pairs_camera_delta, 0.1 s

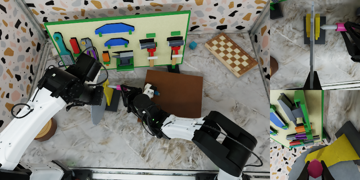R -48 -5 812, -56 -57 60, -3 74 67, 21. L -150 27 721, 9 17 98, 98 13 -11, 2. Camera 860, -6 -44 -90

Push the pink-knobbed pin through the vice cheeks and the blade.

R: position x=+0 y=+0 z=+0 rotation rx=-0.1 ry=+0.0 rz=+0.0 grip=-21 | L: position x=+4 y=-25 z=+5 rotation rx=+3.5 ry=+1.1 rz=-0.3 grip=-2
